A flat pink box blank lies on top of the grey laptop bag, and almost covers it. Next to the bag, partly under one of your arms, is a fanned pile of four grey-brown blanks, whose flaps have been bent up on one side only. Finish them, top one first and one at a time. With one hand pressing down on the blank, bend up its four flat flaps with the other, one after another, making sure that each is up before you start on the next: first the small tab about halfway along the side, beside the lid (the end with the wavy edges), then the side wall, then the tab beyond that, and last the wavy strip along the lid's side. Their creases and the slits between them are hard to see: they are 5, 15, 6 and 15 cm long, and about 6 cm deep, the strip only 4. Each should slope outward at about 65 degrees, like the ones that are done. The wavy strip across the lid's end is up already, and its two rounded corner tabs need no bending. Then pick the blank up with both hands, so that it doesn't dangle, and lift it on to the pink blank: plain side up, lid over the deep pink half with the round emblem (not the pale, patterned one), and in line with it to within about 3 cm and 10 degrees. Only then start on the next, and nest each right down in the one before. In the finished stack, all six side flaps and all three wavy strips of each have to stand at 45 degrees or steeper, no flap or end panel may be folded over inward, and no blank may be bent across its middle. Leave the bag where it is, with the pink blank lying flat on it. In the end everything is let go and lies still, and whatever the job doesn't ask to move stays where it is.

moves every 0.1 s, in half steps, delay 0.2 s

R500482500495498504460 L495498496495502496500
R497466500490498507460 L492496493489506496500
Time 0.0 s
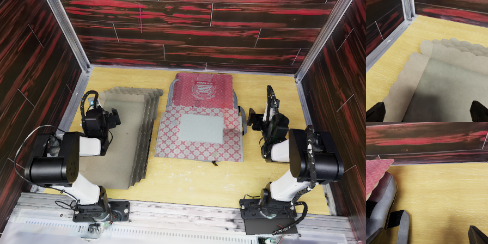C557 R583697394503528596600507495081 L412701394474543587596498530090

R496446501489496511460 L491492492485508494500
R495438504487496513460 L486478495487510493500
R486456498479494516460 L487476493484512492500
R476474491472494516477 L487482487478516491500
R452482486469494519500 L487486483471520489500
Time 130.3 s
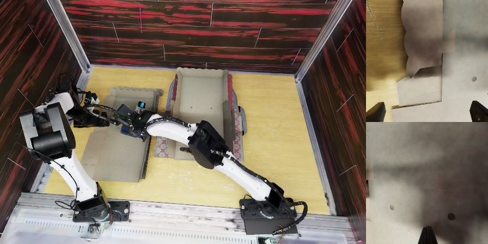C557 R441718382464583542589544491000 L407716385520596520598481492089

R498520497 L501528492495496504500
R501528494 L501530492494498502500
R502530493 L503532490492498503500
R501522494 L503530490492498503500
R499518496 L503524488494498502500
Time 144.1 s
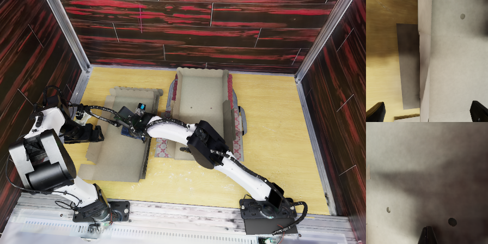C557 R440720382462582543589545491000 L406706358518597518598482498089

R500518493 L491526436503508500500
R500518493 L490532417502506499500
R500518493 L494524436500506500500
R501518494 L495524438500508500500
R501518494 L497526437499508498500
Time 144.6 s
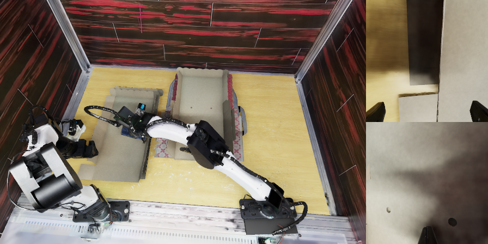C557 R440720382462582543589545491000 L402709345517597519599483499089

R501518494 L498530428498508497500
R501518494 L499526436499508498500
R500518493 L504520456500510497500
R500518493 L514526472499510496500
R500518493 L519530485499508496500
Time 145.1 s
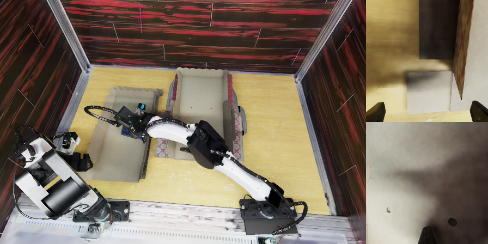C557 R440720382462582543589545491000 L398713334515597520599485498089

R501518494 L523536490499506496500
R501518494 L520534493
R501518494 L515528496
R501516494 L513526497
R501518494 L513528497
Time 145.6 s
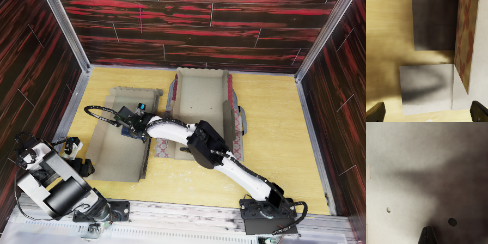C557 R440720382462582543589545491000 L400716333516597520599484496089

R500518493 L518530497
R500518493 L519530495496502495500
R501518494 L518524497496500495500
R501518494 L515518496496500495500
R501518494 L514516495495500494500
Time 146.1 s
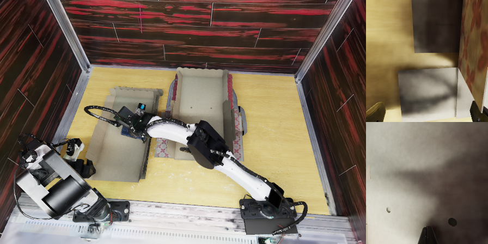C557 R440720382462582543589545491000 L400719333515597520599485495089

R500518493 L516514491495500494500
R500518493 L516514491495500494500
R501516494 L514512492495500494500
R501518494 L512512493496500495500
R501518494 L511508494
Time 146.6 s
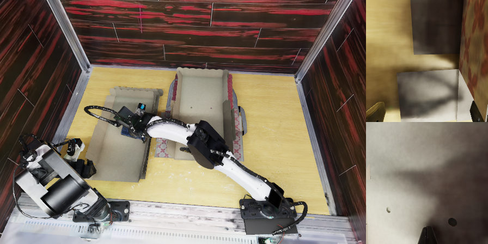C557 R440720382462582543589545491000 L401720333517597519599484495089

R500516493 L508504497
R501518494 L504502499
R500518493 L504502499
R501518494 L504502499
R501518494 L504502499
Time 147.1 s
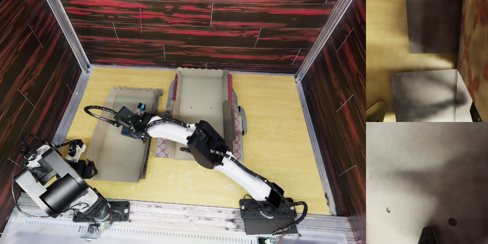C557 R440720382462582543589545491000 L401720333517597519599483496089

R501518494 L504502499
R500518493 L504502499
R500518493 L504502499
R501518494 L504502499
R501518494
R501518494 L504502499
R500518493 L519502498
R500518493 L533502497
R501518494 L535498496
R501518494 L531494494498498494500
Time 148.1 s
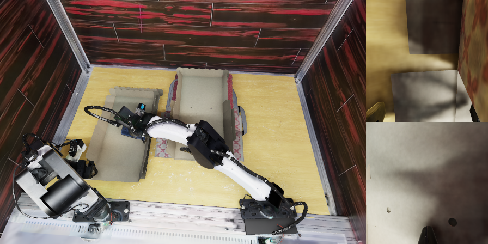C557 R440720382462582543589545491000 L403721333515597520599486493089

R501518494 L525468493497496492500
R500518493 L522444493498496494500
R501518494 L531428494498498494500
R502518493 L533422497
R502518493 L541432494498496494500
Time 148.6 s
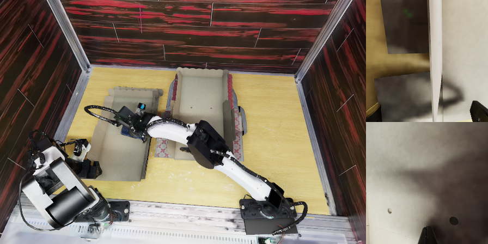C557 R440720382461582542588546491000 L408715333515597520599486493089

R504516492 L546440490498496494500
R504516495 L540454490496494495500
R504516495 L531464491496494495500
R504516495 L509466498498492497500
R505516494 L490464503500492500500
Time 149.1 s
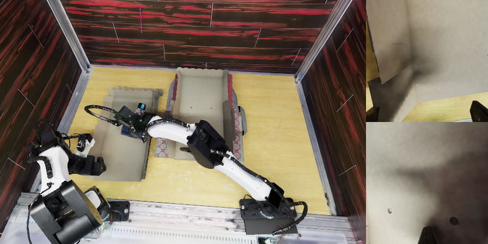C557 R440720382461582542588546491000 L416708331518597519598483492089

R504516495 L478444507501494502500
R504516495 L474428509
R504516495 L479440506
R504516495 L488460501
R504516495 L495482494
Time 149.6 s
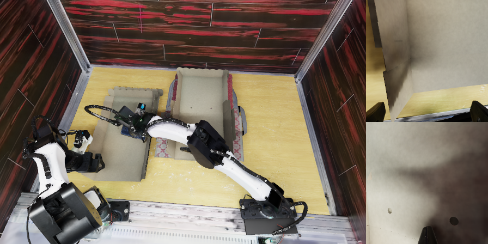C557 R440720382461582542588546491000 L414699333518597519598483495089

R504516495 L495484496
R504516495 L491484502
R504516495 L490484503
R504516495 L489486506
R504516495 L494490505
